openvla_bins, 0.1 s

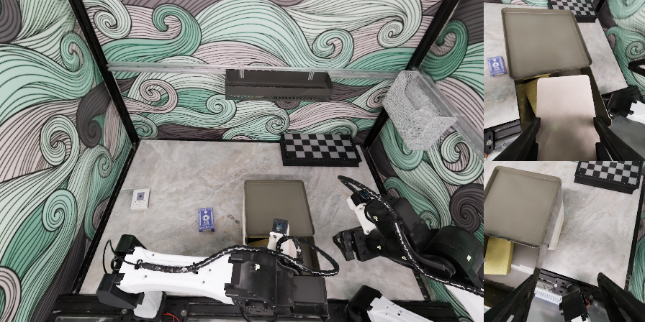R 281 190 636, -20 14 97, 95 -20 23, 86. L 95 242 598, 29 5 95, 95 8 -30, 60. Camera 877, 2 -66 -75

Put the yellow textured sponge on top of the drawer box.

119 131 126 126 125 127 238 119 122 133 128 126 130 146
